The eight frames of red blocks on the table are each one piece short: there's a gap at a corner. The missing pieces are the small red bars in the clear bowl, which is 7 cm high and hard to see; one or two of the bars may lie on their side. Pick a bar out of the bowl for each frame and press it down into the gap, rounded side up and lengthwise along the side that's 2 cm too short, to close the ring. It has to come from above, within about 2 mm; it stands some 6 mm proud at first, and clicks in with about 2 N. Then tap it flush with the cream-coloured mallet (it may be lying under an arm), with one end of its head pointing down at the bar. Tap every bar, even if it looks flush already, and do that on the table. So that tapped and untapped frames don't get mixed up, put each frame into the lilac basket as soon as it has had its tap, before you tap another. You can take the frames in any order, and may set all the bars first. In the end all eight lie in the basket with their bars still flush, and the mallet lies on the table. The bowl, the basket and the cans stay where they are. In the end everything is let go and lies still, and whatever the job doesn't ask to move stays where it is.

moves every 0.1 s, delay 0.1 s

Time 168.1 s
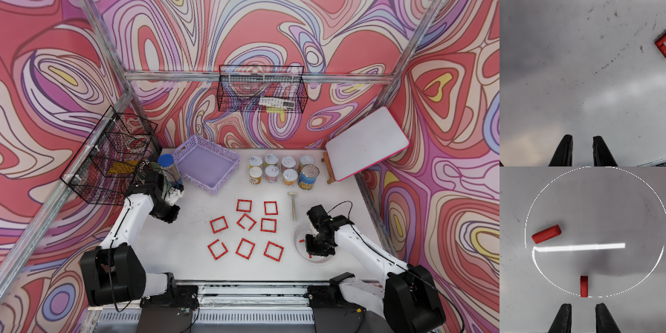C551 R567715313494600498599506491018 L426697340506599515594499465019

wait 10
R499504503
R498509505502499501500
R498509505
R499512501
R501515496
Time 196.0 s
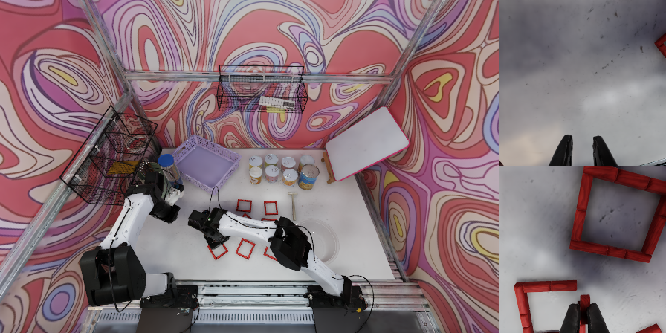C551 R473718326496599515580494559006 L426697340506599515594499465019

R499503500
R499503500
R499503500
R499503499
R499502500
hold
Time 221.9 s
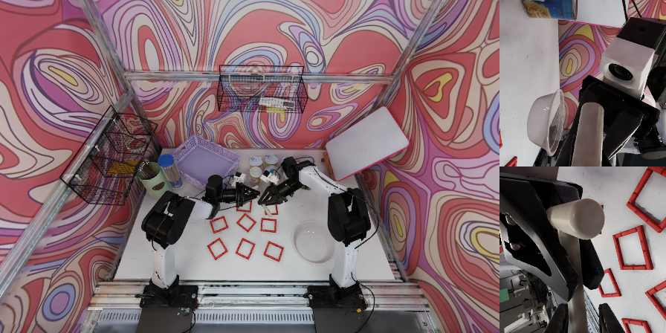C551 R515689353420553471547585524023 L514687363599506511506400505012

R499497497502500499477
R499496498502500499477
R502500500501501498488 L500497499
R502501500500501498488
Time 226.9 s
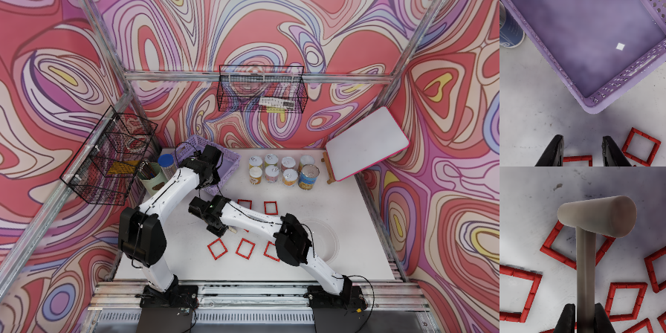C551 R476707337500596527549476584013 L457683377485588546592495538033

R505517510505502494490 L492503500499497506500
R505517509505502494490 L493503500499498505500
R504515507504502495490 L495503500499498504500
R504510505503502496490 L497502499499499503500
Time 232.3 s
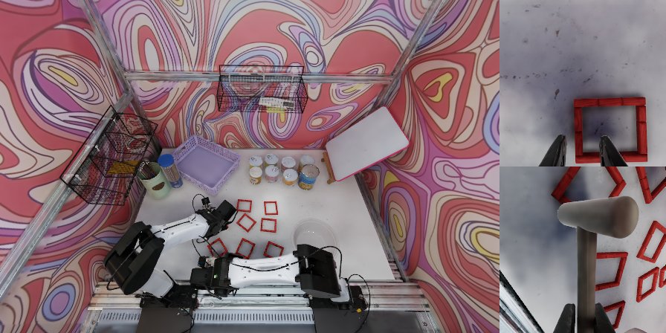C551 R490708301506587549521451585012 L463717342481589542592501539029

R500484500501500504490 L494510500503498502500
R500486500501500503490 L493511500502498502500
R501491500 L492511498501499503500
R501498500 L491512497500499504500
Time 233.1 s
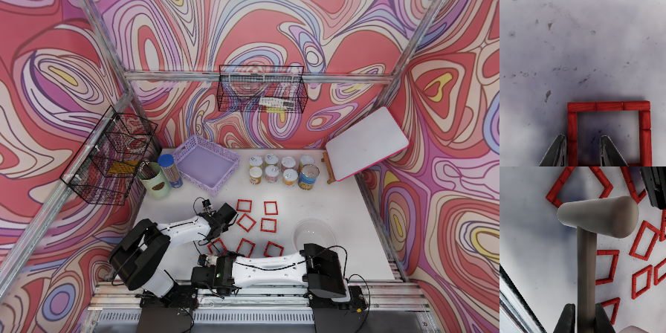C551 R490703301503587550522451584012 L464722342482588544592499540029

L491505497501499503500
L491504497500499504500
L491504497500499504500
L491503497500499504500
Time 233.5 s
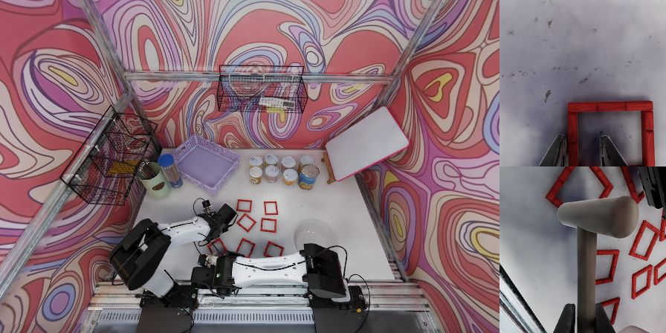C551 R490703301503587550522451584012 L464722342482588545592498540029

L492504497500499503500
L494503497
L497501499
hold
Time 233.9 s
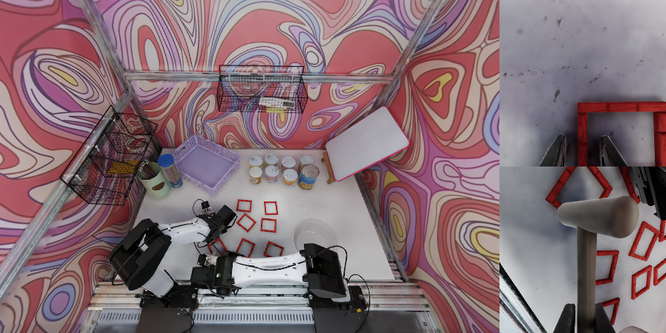C551 R490703301503587550523451584012 L462723341480587545591501540029

hold
hold
hold
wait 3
L500500500500500500471
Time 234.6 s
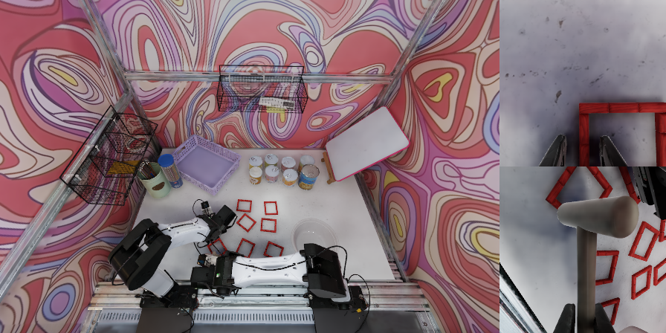C551 R490703301503587550523451584012 L461723341479587545591501541029

L500500500500500500471
L500500500500500500490
L500500500500500500495
L501492500500500500494
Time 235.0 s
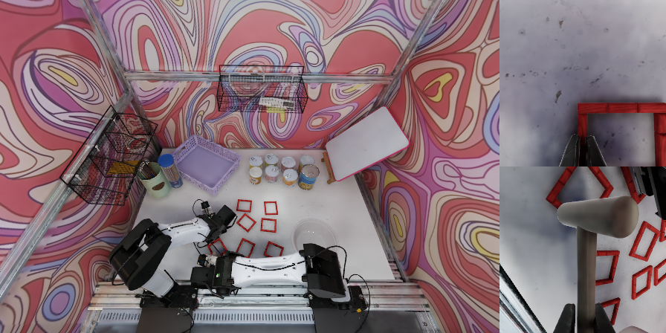C551 R490703301503587550522451584012 L461723341479587545591501541007

L501483500500500500494
L501468501
L501454504
L501455503
L498458506499502501494
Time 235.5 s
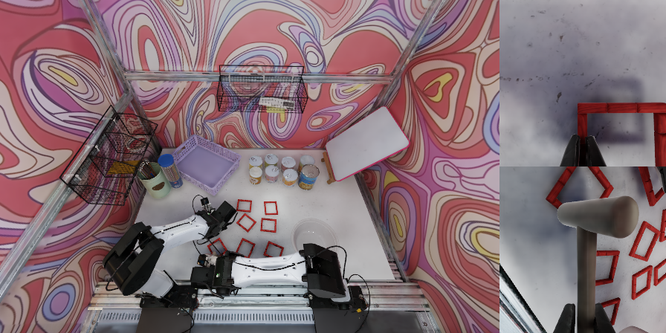C551 R490703301503587550522451584012 L463715343480587546591499541007

L494462508497505502494
L493459513497507502494
L495467509498506501494
L498471515498509501494
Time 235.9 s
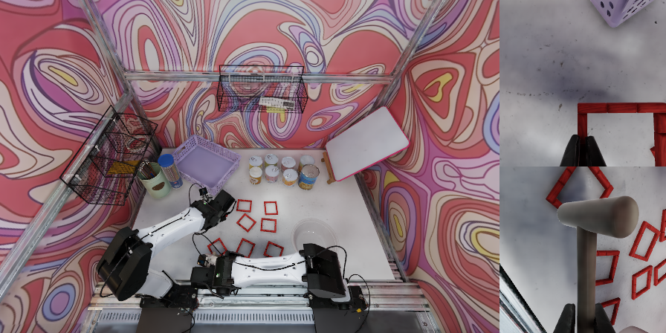C551 R490703301503587550522451584012 L462703348480586547592500540007

L498476521497512501494
L497473532497513500494
L500481525497511500494
L503486526497512500494
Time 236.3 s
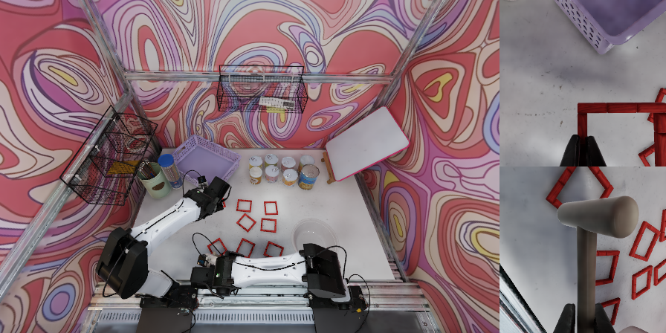C551 R490703301503587550522451584012 L460695356482586548594500534007

L503489529496513500494
L501486539497513500494
L502488531499511499494
L503489530499512499494
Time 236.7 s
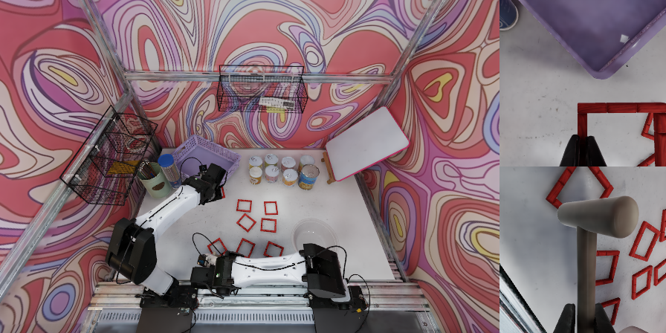C551 R490703301503587550522451584012 L459692366485587548596502527007

L504490533499512498494
L503488543499512498494
L503490533500510498494
R500499504 L504491532500511498494
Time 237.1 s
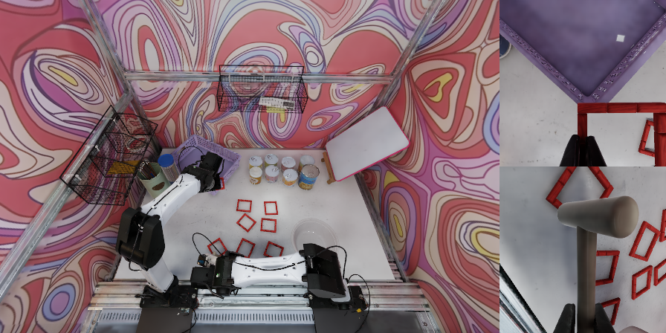C551 R490703301503587550522451584012 L458689377488587548598502520007

R500499509 L504492534499512498494
R500498514500501501490 L503491544500512498494
R500498511 L502493533500510498494
R500498519500503501490 L502496530499510499494
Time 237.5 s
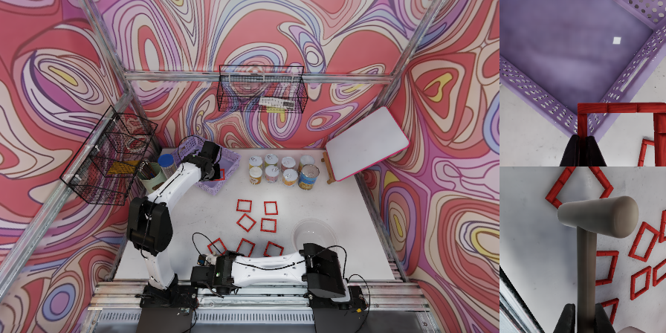C551 R490703302504587550521451584012 L458688389492587549599502513007

R500497525500503501490 L503497533499511498494
R500497531500504501490 L502496543500512498494
R500498525500503501490 L501499532499510498494
R499500522500502500490 L501503530499511498494
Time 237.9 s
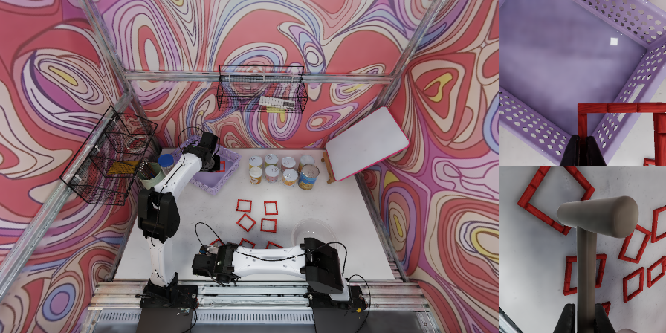C551 R490703309505587550525451583012 L457688401496587549600502506007

R498501521500502500490 L503507531499513498494
R498501524 L503509540500515498494
R500500520 L501508529499512498494
R500503517500502501490 L501517523499513498494
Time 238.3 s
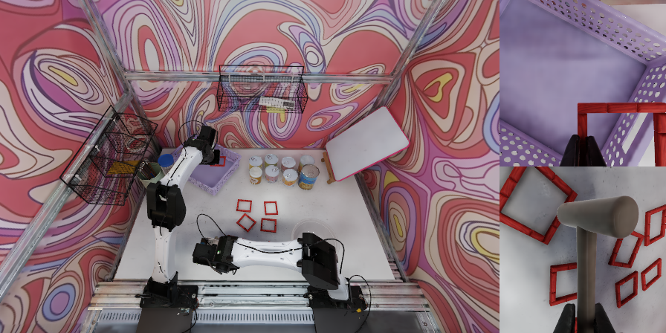C551 R490703315507587549526451583012 L457690412500587549600502497007

R498507513 L503523519499514498494
R497511513500502501490 L504529525500516498494
R499509512 L505522522501513498494
R500511508 L505524517502510497494
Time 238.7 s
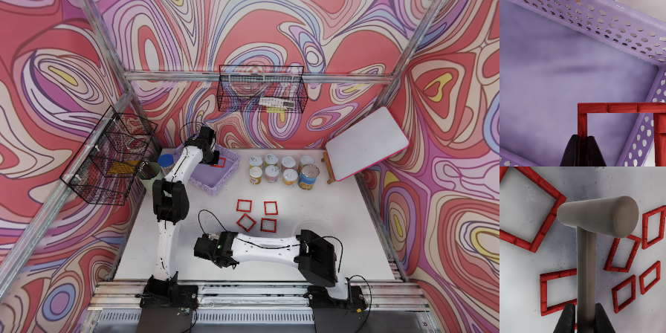C551 R490705318508587549527451583012 L455700418503589545599503488007

R500512505 L506524513504508497494
R501514504 L506525513505508496494
R503515503 L505521511504506497494
R504515503 L504516512505505496494
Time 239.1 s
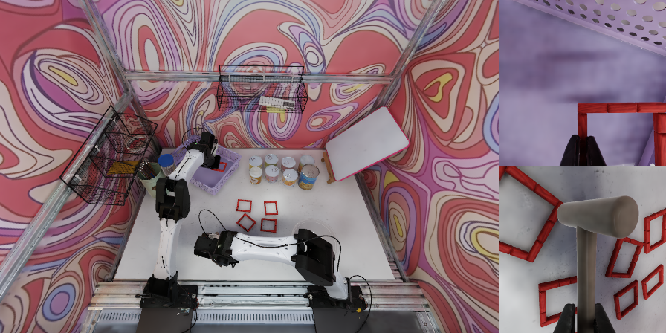C551 R489707319506587550528451582012 L456709419506590543598502482007

R504513503 L504515512505504496494
R504512503 L504518509503503497494
R505512503 L503516508503503497494
R505511503 L503514508503503497494
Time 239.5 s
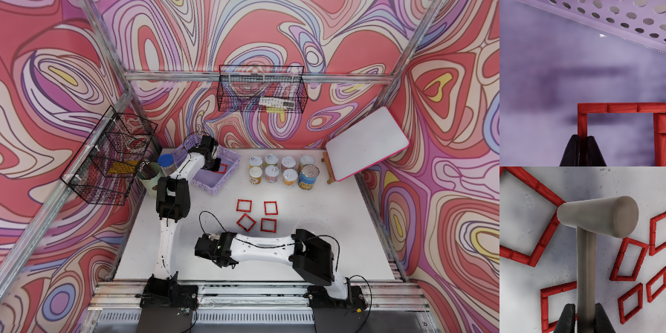C551 R489710320506587550528451582012 L456714420507589545598502481007

R505510502 L503514506502503497494
R505510502 L503512507502503497494
R505510502 L503512506502503497494
R506510502 L503513505502503497494
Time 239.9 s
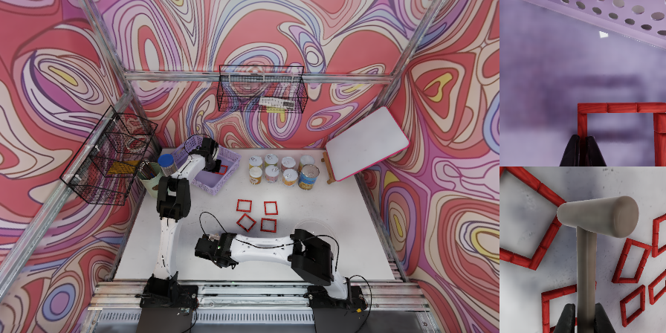C551 R489711320506586550529451582012 L456717421507589546598502481007

R506510502 L503512504501503497494
R506508502 L503509504501503497494
R505507502 L503506505502503497494
R505507502 L503504505502503497494
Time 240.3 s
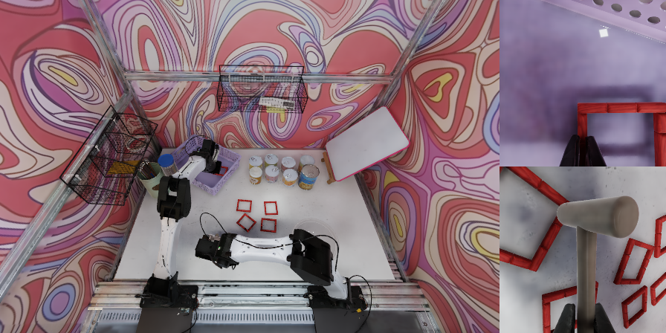C551 R489712320506586550529451582012 L456720421507589546598502481007

R505506502 L503504504501503497494
R505506502 L503502504501503497494
R503503502 L503502504501503497494
R502502501 L502502504501502498494
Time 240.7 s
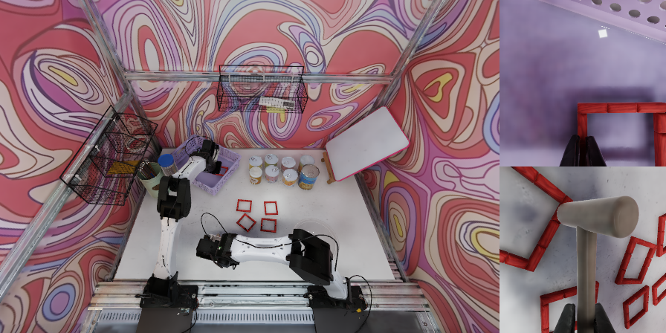C551 R490713320507587550529451582012 L456720421508588546598502480007

L501501503
L501499502
L501498502
L501498501
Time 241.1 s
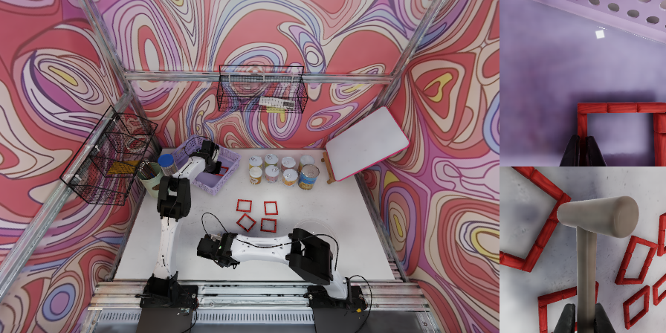C551 R490714320508587550529451582012 L456721422510588546598500479007

hold
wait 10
R499500503 L500499501500500500517
R498501505 L500499501500500500517
R498502505 L500496500500500500513
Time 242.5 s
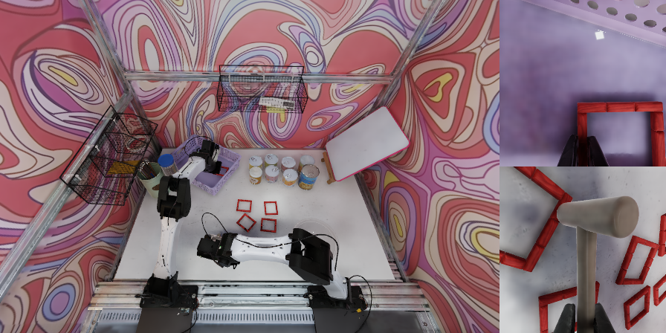C551 R490714320508587549528451582012 L457720422510588547598500478015

R497502504 L500494498
R497503502 L500489497
R497503501 L500482497499499500500
R497504501 L500478495500496500500
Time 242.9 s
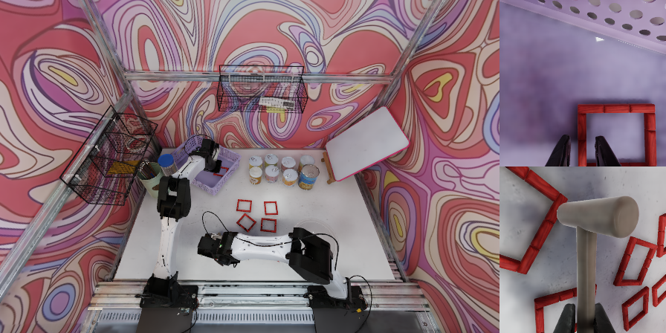C551 R490714321507587549529451582012 L457718423510587548598500478022

R498505501 L500475492500494500500
R498505501 L503467484500489500500
R498505500 L504455477502486499500
R499506500 L509447469504484499506
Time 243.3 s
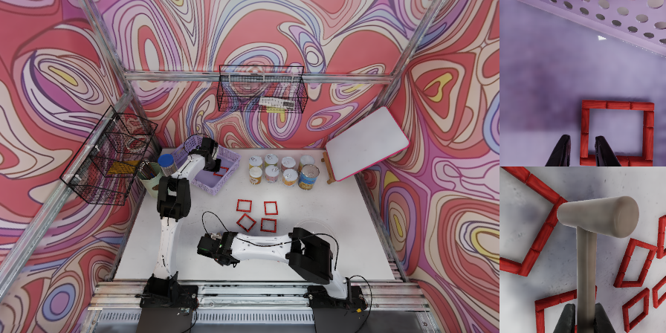C551 R490714321507587549529451582012 L456716421507588547599500485022

R499506500 L511446464505483499506
R499506500 L506459473504486500500
R499506500 L504469471503486500500
R500506500 L503476466502485501500
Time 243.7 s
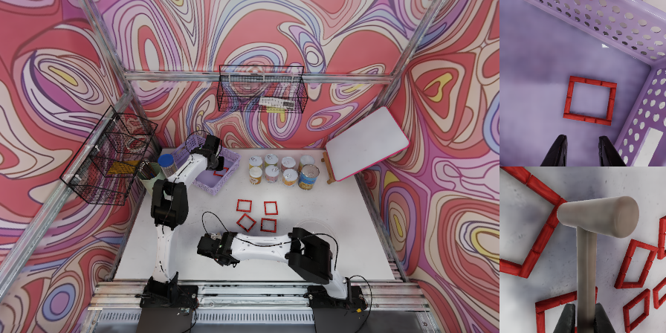C551 R490714321507587549529451582012 L461702413502586551600500497027

R500506500 L501482466501487501500
R500506500 L504476465503486501500
R500505500 L506474462504486500500
R500503500 L503478466503487500500
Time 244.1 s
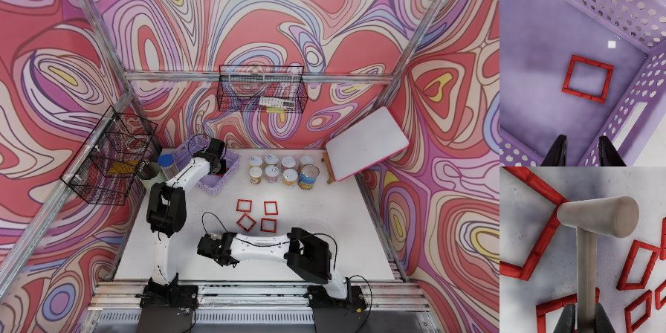C551 R490715321507587549529451582012 L463699404495586551600501508027

L504482463504486501500
R500501500 L503485460504485501500
L500490463503486502500
R500502500 L503491463504486501500
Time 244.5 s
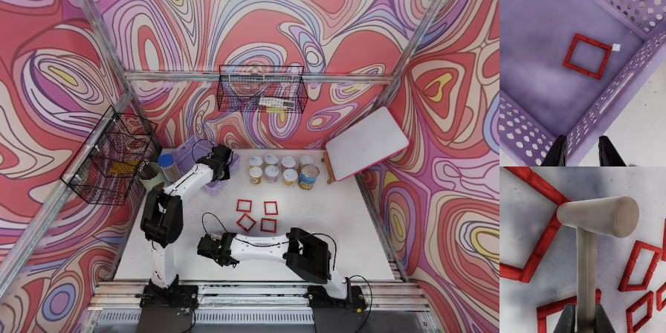C551 R490716321507587549529451582012 L467696393490585552598501518027

L502494461504484501500
L498497464503486502500
R500502500 L500500463504485502500
L500504462504483502500
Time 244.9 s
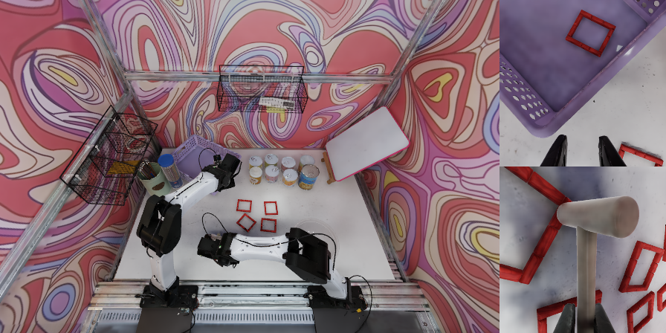C551 R489716321507587549529451582012 L471697383484584552596501528027

L497504466504485502500
R504508497498499498490 L497510469504484502500
R507513495497499496490 L494515472504484502500
R507513495497499496490 L492512478504486502500
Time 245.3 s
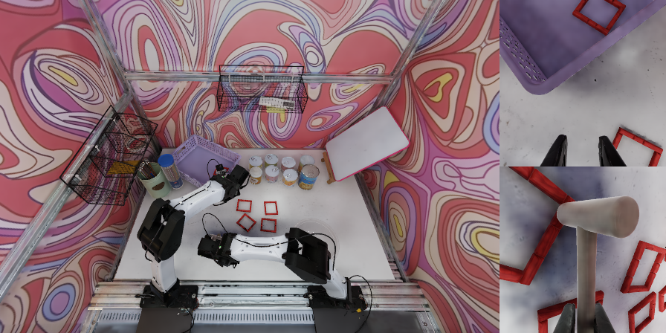C551 R490717321508587549528451583012 L475701374477583551592501539027

R506511496497499496490 L492515482504487503500
R507513495496499495490 L494515487504489502500
R500500500500500500490 L500500500500500500500
L500500500500500500500
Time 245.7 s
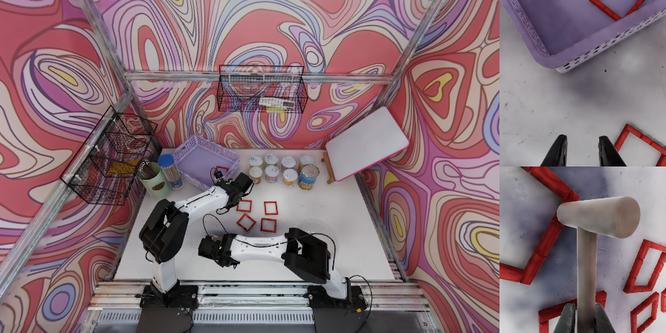C551 R490718321508587549528451583012 L475705369473581551588499548027

L501497500
L498500498
L497501497
L497500497
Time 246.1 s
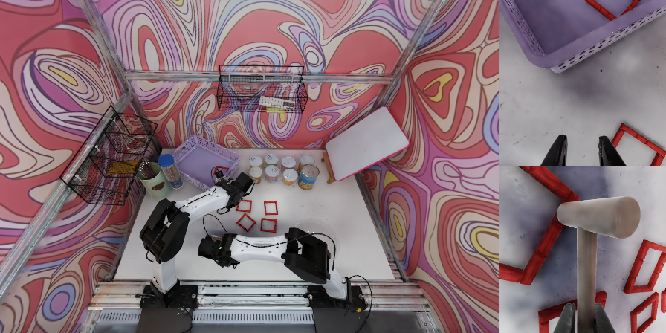C551 R490718321508587549528451583012 L476704370474581552588498548027

R501496500 L497501497
R501491500 L497501496
R503480499 L497501497
R504469498 L497501497
R515461494 L495501491
R524455490 L493502486499499502500
R531451487501500504490 L492502482
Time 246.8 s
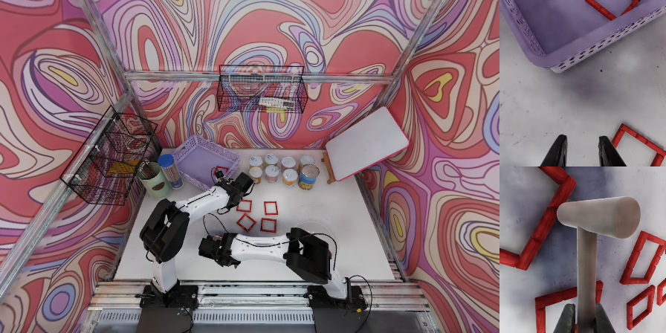C551 R493715320510587548527451583012 L476705370474582552588498548027

R525462490 L493497486
R528470490 L493493481502498500500
R532477488 L490493476503497500500
R540476485 L487496469503497501500
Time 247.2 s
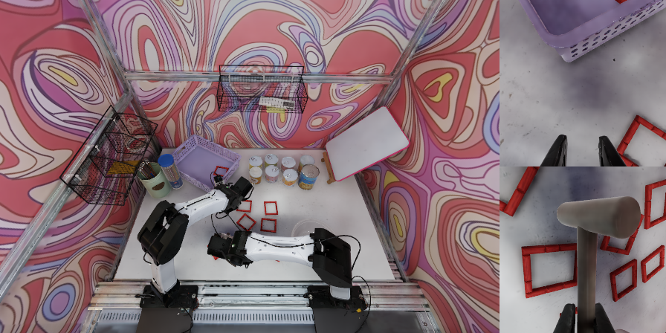C551 R502706318509587548527452583012 L474707365472582549588500548027

R527475489501500503490 L490495477503497501500
R526474490502501504490 L490495478503497501500
R531478490502501503490 L490496476503497501500
R540479488 L487498469502497501500
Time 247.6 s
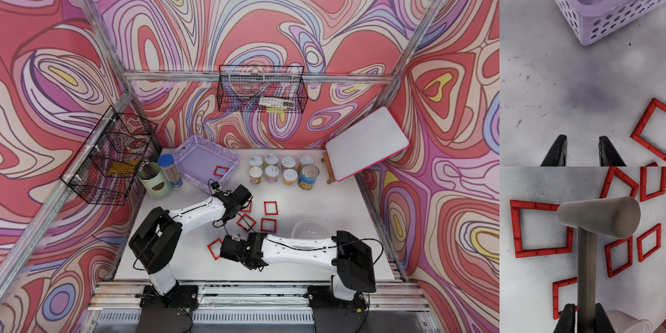C551 R512701315510587548527452583012 L472708357471582549587501549027

R530479491502501502490 L489496476502498501500
R530479495502501503490 L489496477503497501500
R534481497503501502490 L488498475503497501500
R544481498503501501490 L487500468502497502500
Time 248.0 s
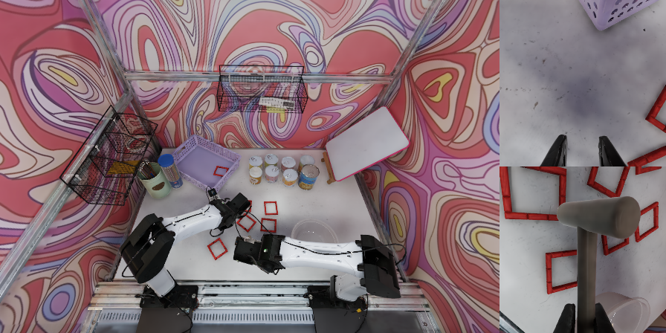C551 R523697312509588547528452583012 L470708349471582550587500550027

R533482499503501502490 L489499475502497502500
R533483508503501501490 L489499476502497502500
R536485514504501500490 L488501473502496502500
R542485518504500499490 L487502467501497502500
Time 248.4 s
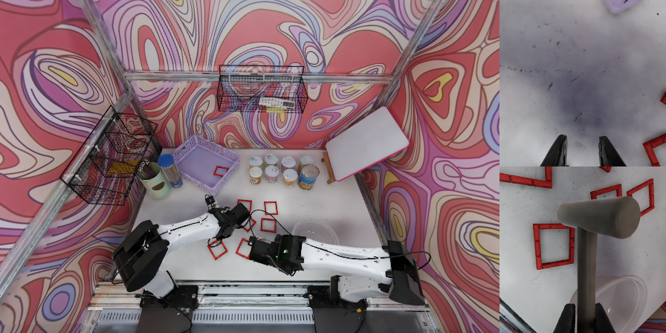C551 R534694312509588547530452583012 L469709341471582550586500550027

R530485514504499500490 L489500475501497502500
R522487522504498500490 L490500476502496502500
R517491531504498499490 L491502473502496502500
R518493540504499499490 L491505466502496503500
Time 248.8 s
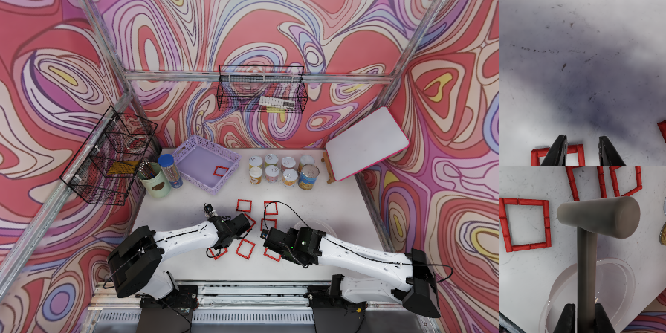C551 R544692318511587548532451581012 L469710333471581550586500551027

R509491529504496501490 L490502475501496503500
R499493531504495502490 L495504480502495503500
R493496535504495503490 L500506481502494503500
R491499544504496503490 L506510478501495504500
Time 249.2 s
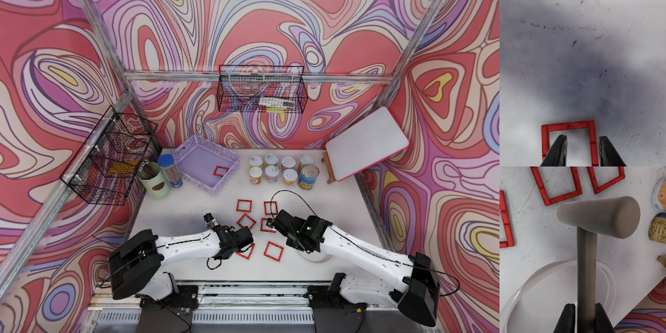C551 R549692328514586549531450580012 L470712325470581550585499552027

R490496536505497503490 L503508483501495505500
R484495537506496504490 L504506492501494503500
R479494541506496506490 L505505498501494503500
R479496547506497506490 L506506500501495504500
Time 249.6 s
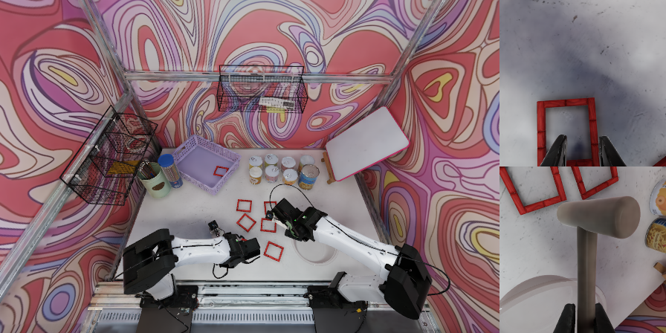C551 R549696337516586548530450581012 L474716320467580550584500555027

R482494540506498506490 L503505499501496504500
R482494533506497506490 L499506497500497504500
R482494528506497506490 L495507497500498503500
R484496527506498505490 L494508498500499503500
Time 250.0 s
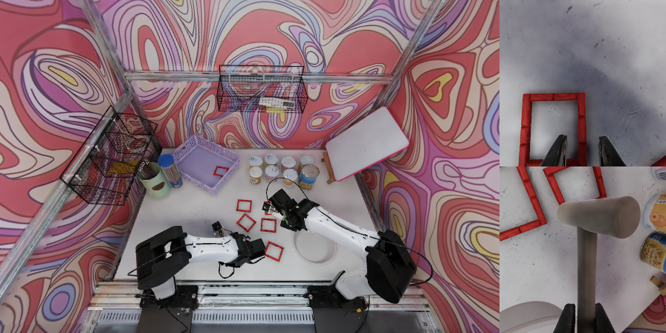C551 R546700347515587548530450581012 L477718321465580549582501558027

R485496524506499505490 L495508498
R486494522506499505490 L494508498
R487492519506499505490 L493509498500500503500
R489492517506499505490 L493508497500500503500
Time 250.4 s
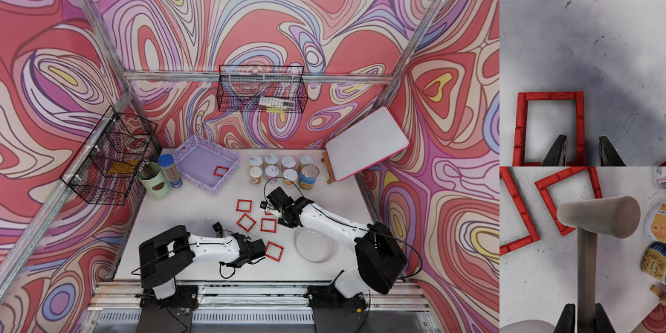C551 R544703351514586548529450582012 L477720321465580549581500558027

R490493514505499505490 L493508497500500503500
R491495513505500504490 L493507497500500504500
R492497512504500504490 L492507497500500504500
R493496510504500503490 L492506497500500504500
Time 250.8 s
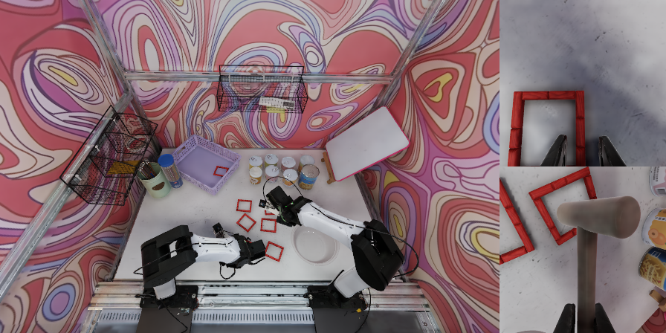C551 R543705353513586549529449581012 L477722321465580549581501558027

R494494508504500503490 L492504498500500503500
R494492507504500503490 L493503498500500503500
R495492506503500503490 L492502498500500503500
R495492506503500503490 L492502498500500503500
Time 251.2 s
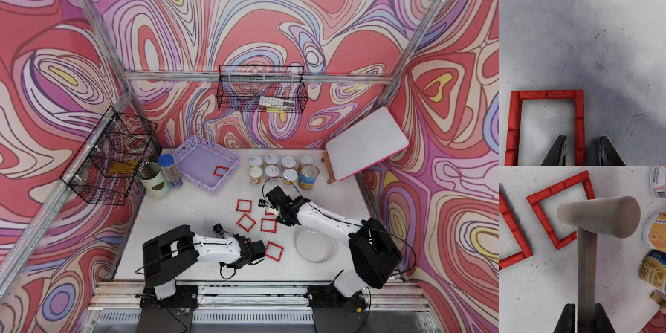C551 R543705354513586550530449581012 L477722321465580549581500558027

R495492506503500503490 L492502497500500504500
R496493506503500503490 L493501498500500503500
R496493505503500502490 L495500499
R497493504502500502490 L495500499
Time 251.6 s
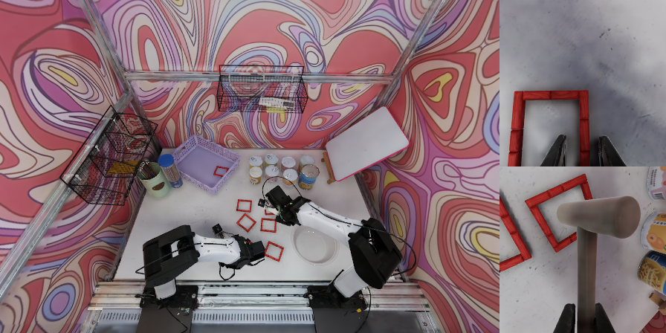C551 R542705355512585551530448580012 L476723321464580549581501558027

R498494503 L496500499
R498495502 L497500499
R499497501 L498500499
R500498500 L498500499
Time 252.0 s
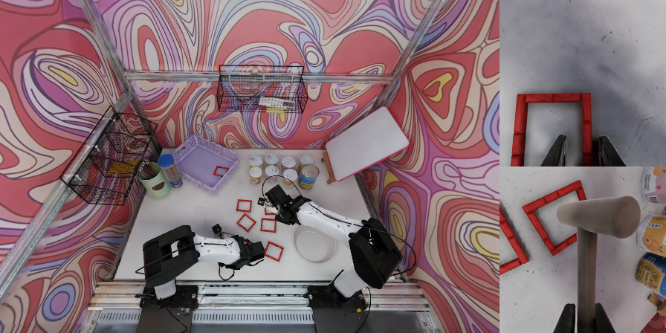C551 R542704356511585552531448580012 L476723321463579549581502558027

R500498500
R500498500
R500498500
R500498500
R500498500
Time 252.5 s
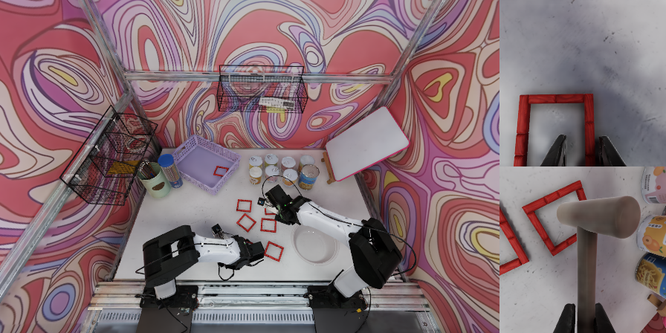C551 R541704355511585552531448580012 L475723321462579549581502558027

hold
hold
hold
hold
